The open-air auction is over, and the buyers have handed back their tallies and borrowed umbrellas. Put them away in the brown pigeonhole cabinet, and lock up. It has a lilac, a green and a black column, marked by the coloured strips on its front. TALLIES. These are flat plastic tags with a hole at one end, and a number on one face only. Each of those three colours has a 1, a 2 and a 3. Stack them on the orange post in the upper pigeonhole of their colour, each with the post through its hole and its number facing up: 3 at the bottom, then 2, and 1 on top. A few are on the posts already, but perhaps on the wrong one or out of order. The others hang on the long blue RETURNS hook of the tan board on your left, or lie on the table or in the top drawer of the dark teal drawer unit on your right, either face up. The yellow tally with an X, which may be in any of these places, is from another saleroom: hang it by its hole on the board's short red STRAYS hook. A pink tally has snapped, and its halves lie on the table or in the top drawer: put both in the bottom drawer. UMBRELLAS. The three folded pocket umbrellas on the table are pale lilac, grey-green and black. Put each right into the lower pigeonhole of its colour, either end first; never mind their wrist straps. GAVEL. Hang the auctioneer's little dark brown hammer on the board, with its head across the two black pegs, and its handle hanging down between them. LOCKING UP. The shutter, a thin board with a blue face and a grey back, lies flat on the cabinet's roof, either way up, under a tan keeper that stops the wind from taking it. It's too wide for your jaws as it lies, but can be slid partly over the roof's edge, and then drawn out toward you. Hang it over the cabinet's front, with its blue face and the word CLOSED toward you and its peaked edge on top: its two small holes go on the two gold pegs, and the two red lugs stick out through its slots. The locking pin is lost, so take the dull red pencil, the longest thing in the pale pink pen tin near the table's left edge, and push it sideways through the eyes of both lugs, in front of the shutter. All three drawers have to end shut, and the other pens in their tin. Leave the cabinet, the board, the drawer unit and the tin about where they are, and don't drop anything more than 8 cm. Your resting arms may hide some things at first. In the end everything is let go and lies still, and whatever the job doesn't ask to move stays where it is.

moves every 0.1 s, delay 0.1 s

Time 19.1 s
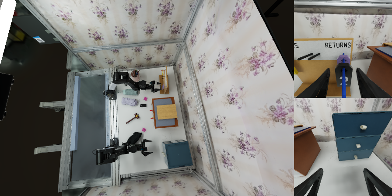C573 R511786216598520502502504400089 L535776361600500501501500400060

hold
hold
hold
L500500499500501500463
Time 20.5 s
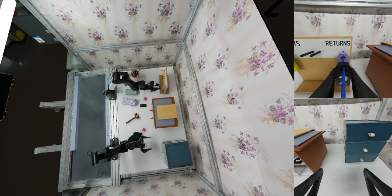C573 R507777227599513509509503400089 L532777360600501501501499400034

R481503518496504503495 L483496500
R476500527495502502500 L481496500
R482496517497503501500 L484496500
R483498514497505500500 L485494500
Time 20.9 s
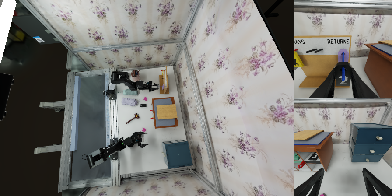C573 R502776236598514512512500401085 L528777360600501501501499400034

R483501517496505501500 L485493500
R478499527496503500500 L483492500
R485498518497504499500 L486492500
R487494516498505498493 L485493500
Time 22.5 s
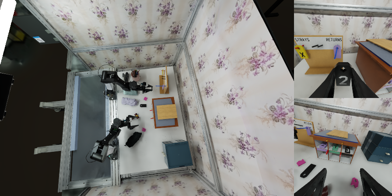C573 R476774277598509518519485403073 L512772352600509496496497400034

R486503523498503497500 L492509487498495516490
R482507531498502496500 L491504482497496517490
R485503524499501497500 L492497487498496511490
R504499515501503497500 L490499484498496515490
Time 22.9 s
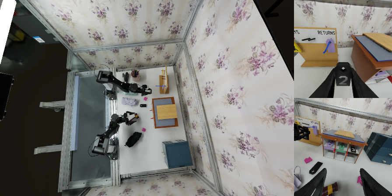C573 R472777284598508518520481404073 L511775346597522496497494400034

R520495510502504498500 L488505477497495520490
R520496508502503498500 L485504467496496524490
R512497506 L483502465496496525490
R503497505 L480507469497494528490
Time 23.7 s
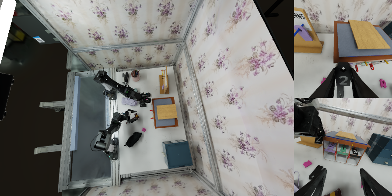C573 R476776287599505516517482403073 L506771320581558490500483401034

R500499502 L473520471500495532490
L472517470499496531490
L471516468499497531490
L471515471499498530490
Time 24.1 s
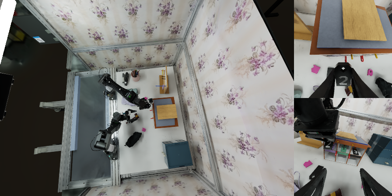C573 R476776288599505516517482403073 L503774305559580488507480402034

L471513476499498527490
L472512482500498524490
L476510492501498518490
L480508494502499515490
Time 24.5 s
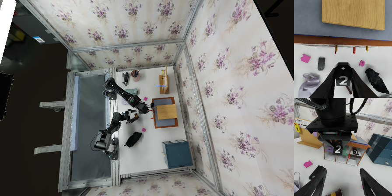C573 R476776288599505516517482403073 L498776296541590485512478403034

L482507495502499513490
L485505493502500511490
L486505493502500510490
L486505495502500509490
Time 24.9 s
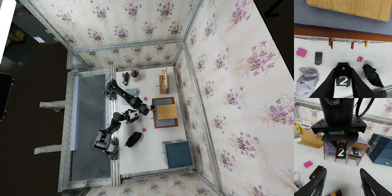C573 R476776288599505516517482403073 L496777293533593484514479403034

L488504496502500509490
L488504496502500509490
L489503495502500508490
L488504498503500507490
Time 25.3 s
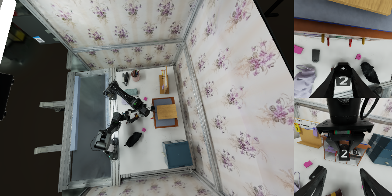C573 R476776288599505516517482403073 L495777290527595483516478404034

L489504501503500505490
L490504504503500504490
L492503504503500503490
L493503504503500503490
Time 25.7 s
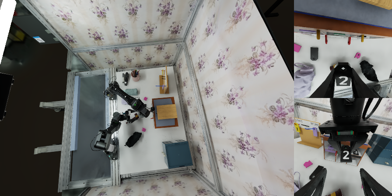C573 R476776288599505516517482403073 L494777289525595483516479404034

L493503505503500502490
L495502503503500502490
L496502502
L498501502
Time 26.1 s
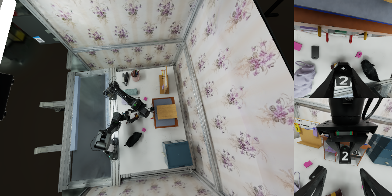C573 R476776288599505516517482403073 L493778290523596485517480403034

hold
L502500501
L502500501
L502500501
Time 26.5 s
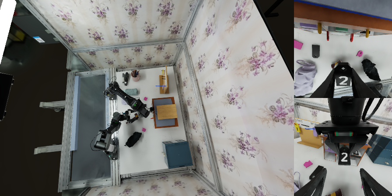C573 R476776288599505516517482403073 L492778290522596485517482403034

L502500501
hold
R507500500500501500500
R513500500500502501500
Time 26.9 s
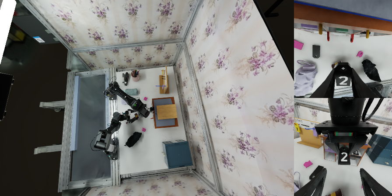C573 R476776288599505516517482403073 L492778290523596486517482403034

R516500501
R513502501
R510505502
R509507504
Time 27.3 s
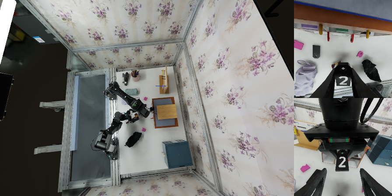C573 R480775288599505514514484402073 L492778290523596486517482403034

R510506504
R510506504
R510505503
R508505503
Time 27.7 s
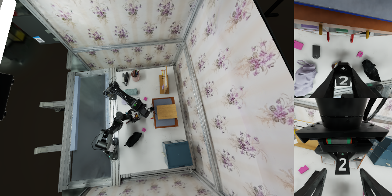C573 R483775288599505514515484402073 L492778290523596486517482403034

R505504503
R502503503
R502503502
R501503502
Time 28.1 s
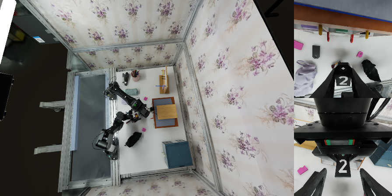C573 R484776288599506514515483403073 L493778290523596486517482403033

R501503502
R501503501
R501502501
hold
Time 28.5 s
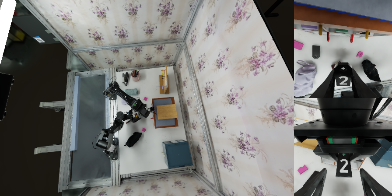C573 R484776289599506515516482403073 L493778290523596486517482403033

hold
R500499500500501500460
R500500500500501500460
R500500499500501500467
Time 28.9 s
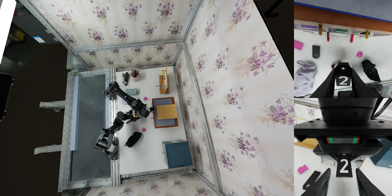C573 R484776289599506515515482403045 L493778290523596486517482403033

R500501499500501500487
R500501500500500500489
R500501500500500500489
R500501500500500500489
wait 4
L500500499499500500520
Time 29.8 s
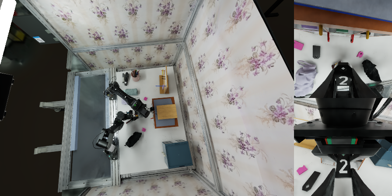C573 R484776289599506514515483403033 L493778290523596486517482403033

L500500499499500500520
L499500499499500500514
L498500500
R499498500 L498500501
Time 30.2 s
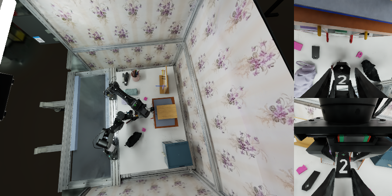C573 R484777289599506514515482403033 L493778290523596485517481403052

R499498500 L498500502
R499498500 L494486504
R500498500 L491472506
L490467506
L492467519501501496500
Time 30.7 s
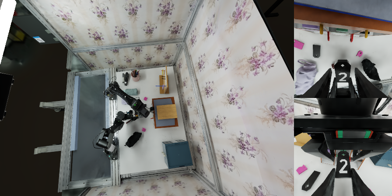C573 R484777289599506514515482403033 L492775290523596486517481403052

L492474534503502494500
L491476546505503491500
L498476538504503490500
R502502491502501501490 L502475536504504487500
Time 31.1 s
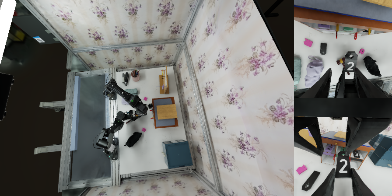C573 R484777289599506514515482403033 L488769300525596487516483403052

R504506482505502501490 L503479536504505486500
R505510474506502502490 L501481544506506486500
R504508477506502502490 L504480535505504487500
R510507476510502501490 L506479535504505485505
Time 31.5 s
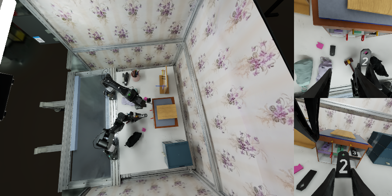C573 R486780283599508511513482402033 L488766312533594490512485402052

R516507474513502501490 L505482537505506485505
R522512467513502502490 L501485544506506485500
R516510476511501501490 L504483535505505486500
R515507486510499501490 L505483534505505485500
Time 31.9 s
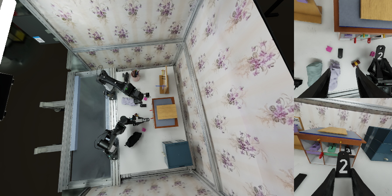C573 R491783275599509507508490401033 L487764322540591491509487401056

R517506492509498500490 L506487536505506485500
R521509492507498501490 L503490542506506485500
R517510492505499501490 L505488533505505486500
R508506498504498501490 L505487529505507485500
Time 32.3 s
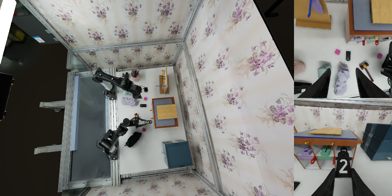C573 R498784270599509506506497400033 L486764337550587495506491401056

R502503503503497500490 L506490531505508485500
R500502503503498500490 L504494537505508485500
R500502503 L505491530504507486500
R500502502 L506489521504508486506
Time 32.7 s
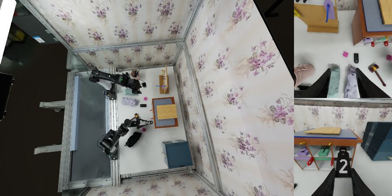C573 R499784270599510507508498400033 L485765347556583497504494400056

R500502502 L507489517503508487506
R500502501 L506491516503508488500
L506490515503506489500
L506489510503506489500
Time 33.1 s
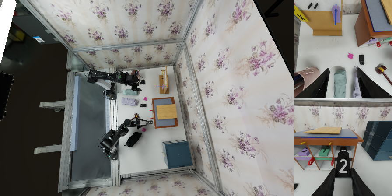C573 R499785270599509508508500400033 L485766355562578497500496400062

L506489507502506490500
L505489507502505491500
L505489507502505491500
L505489507502505492500
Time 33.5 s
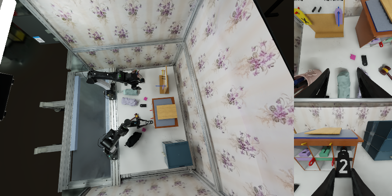C573 R499785271599509508508501400033 L485766358565576496497498400062

L504490507502504492500
L504489504502504492500
L504489501502504493500
L504488499501503494500
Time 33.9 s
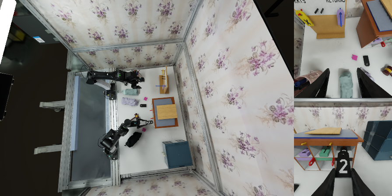C573 R499785271599509508508501400033 L485767360566575496496498400062

L505488499501503494500
L504488500501502494500
L504488500501502494500
L503490500501502495500
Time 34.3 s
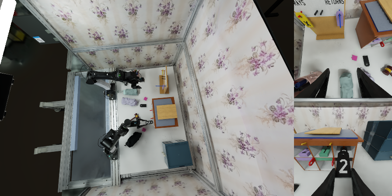C573 R499785271599509508508501400033 L486765360568573495494499400062

L503493500501501497500
L502498500
hold
hold
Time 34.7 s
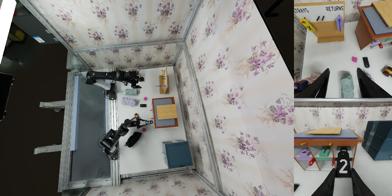C573 R499785271599509508508501400033 L486764360570571495493500400062

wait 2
R515500500500500498490
R528499500500500497490
R529497502501500497490
R530489506502499496490
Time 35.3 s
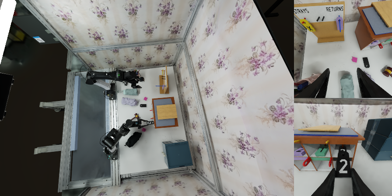C573 R505788269599510506506498400033 L487764360570571495493500400062

R526486510503498495490
R526489510502498496490
R519491506502498497490
R516491505501498498490
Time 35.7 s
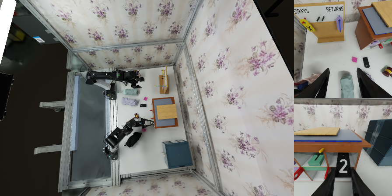C573 R512787270600508506506500400033 L487764360570571495493500400062

R514492506
R515492507
R515495506
R513497504
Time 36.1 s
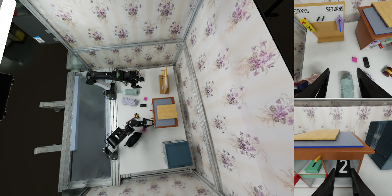C573 R515785271600506507507501400033 L487764360570571495493500400062

R513498504
R513498504
R511497504
R508497504
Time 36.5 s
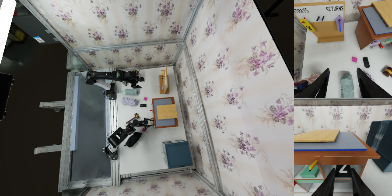C573 R518785271600506508508501400033 L487764360570571495493500400062

R505497503
R504497503
R504497503
R504497503
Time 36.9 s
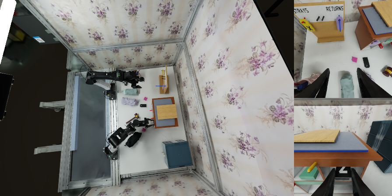C573 R518785271599506508508501400033 L487764360570571495493500400062

R504497502
R503498501
hold
hold
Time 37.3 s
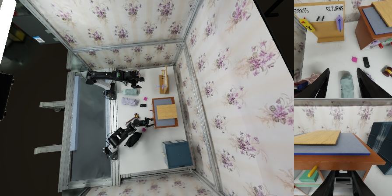C573 R519784272599506508508501400034 L487764360570571495493500400062

R500502500
R500504500
R500506500
R500505500500501500490
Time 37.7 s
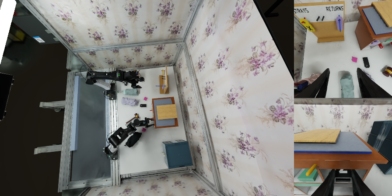C573 R520787272599508508508499400034 L487764360570571495493500400062

R500503501501501505490
R500505501501500511490
R499503501501500510490
R498503500501500508490
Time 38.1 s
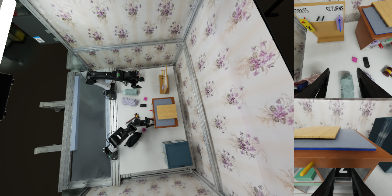C573 R520788272599513507508499400033 L487764360570571495493500400062

R498502500501500505490
R498502500501500504490
R498502500500499503490
R498502500
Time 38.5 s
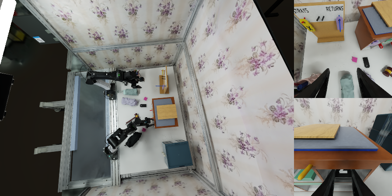C573 R520788272599515507507500400033 L487764360570571495493500400062

R498501499
R498501499
R498501499
hold
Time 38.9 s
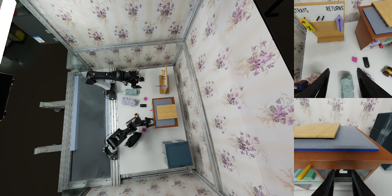C573 R520788272598517508508500400034 L487764360570571495493500400062

hold
hold
hold
hold
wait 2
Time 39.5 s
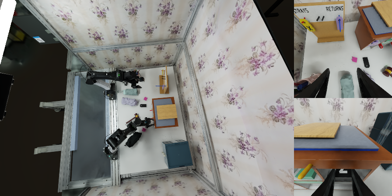C573 R520788272598518508508500400034 L487764360570571495493500400062

R500501500500501500514 L499510488500499505500
R500500500500500500514 L499519477500499510500
R500500500500501500511 L498526470500498513500
R494497499 L496530470500496515500
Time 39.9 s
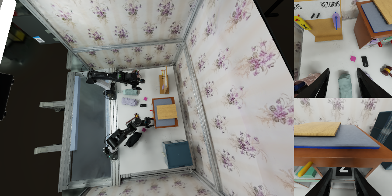C573 R519790272598519509509499400046 L487768353564576494491499400062

R487493500 L495530472500493515500
R482492498 L496528474500493514500
R473487496501501499500 L495529474500493515500
R469481494501501499500 L495529474501492515500
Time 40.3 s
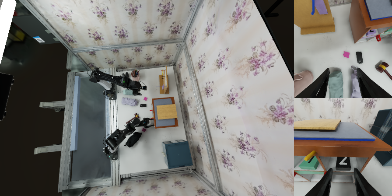C573 R514790271597521510510499401046 L486777343552585495493499400062

R468477491502501499500 L494529473501493515500
R474472484501500503505 L493530472501493515500
R479473476499499508505 L492531472501493516500
R483474472498498511500 L492530473501493516500
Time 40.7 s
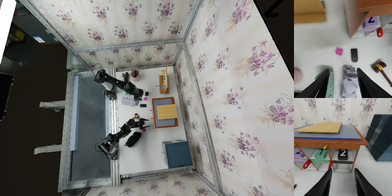C573 R503781268597522512512500401051 L486786332538592497496498400062

R483479471496497514500 L492530473501494516500
R481488470493495517500 L491531473501494516500
R480494472491494518500 L490530474501495516500
R479491473492493518508 L490531482501495513500
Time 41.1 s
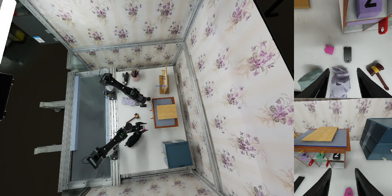C573 R498771257594532514515501401051 L487795322526597499499499400062

R480486474492492518508 L490531491501496510500
R480482475494492517500 L490530498501497507500
R479480475494492517500 L492522499500498505500
R477482475493491518500 L491516500500499504500
